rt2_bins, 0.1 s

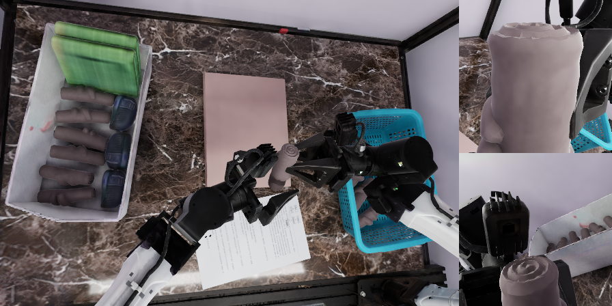R 339 -8 259, 0 100 0, 86 0 -51, 32. L 313 -2 221, 34 -93 -11, -81 -35 48, 80. Camera 289 202 702, 13 -22 -97, -2 -98 22

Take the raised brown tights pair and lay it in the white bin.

0 128 128 128 128 128 128 255 128 128 128 128 128 128 55
